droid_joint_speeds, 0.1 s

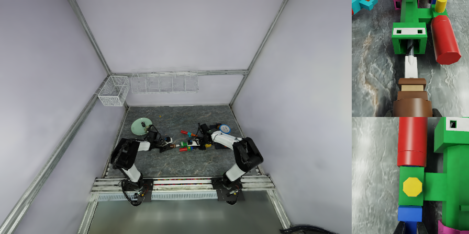R joints 24 94 53 -39 -29 -71, 246 -105 42, -4 51 -86, 99 12 2, 12. L joints -17 98 34 7 51 50, 264 85 32, 9 -85 -52, -99 -12 2, 31. Camera -108 38 889, 62 0 -78, -2 -100 -1

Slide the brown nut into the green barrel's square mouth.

[0.00, 0.00, 0.00, 0.00, 0.00, 0.00, 1.00, 0.00, 0.01, 0.00, 0.01, 0.00, 0.00, 1.00]
